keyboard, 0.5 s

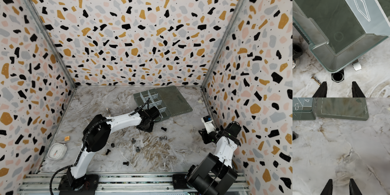R 346 760 382, -25 69 68, 94 0 35, 25. L 7 841 440, 6 97 25, 97 0 -26, 35. Camera 883, 1 76 65, 100 -1 0

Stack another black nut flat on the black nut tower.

L> d1 f15 w1
